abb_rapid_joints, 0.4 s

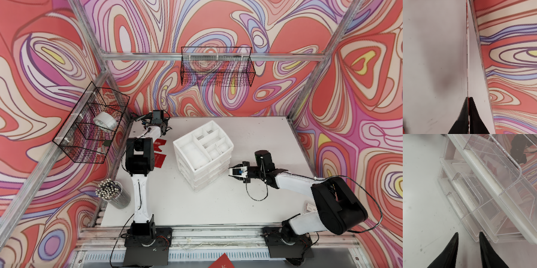R joints 21 84 32 9 -41 -64, 272 -80 89, 27 81 -51, 90 -2 44, 33. L joints -1 134 101 -10 -4 -76, 619 315 66, 73 8 -68, 67 -23 70, 1. Camera -123 75 879, 63 -1 -77, -1 -100 0
T_ROB_R: MoveAbsJ [21.1,83.9,31.5,8.5,-41.1,-63.8], vmax, fine, tool0;
T_ROB_R: g_MoveTo 33.5;
T_ROB_L: MoveAbsJ [-1.4,133.8,101.0,-10.0,-4.5,-76.1], vmax, fine, tool0;
T_ROB_L: g_MoveTo 0.8;

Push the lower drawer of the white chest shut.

T_ROB_R: MoveAbsJ [14.7,68.2,29.8,-11.6,-46.7,-70.8], vmax, fine, tool0;
T_ROB_R: g_MoveTo 49.6;
T_ROB_L: MoveAbsJ [-2.0,136.0,101.2,-7.3,-5.5,-75.7], vmax, fine, tool0;
T_ROB_L: g_MoveTo 15.8;
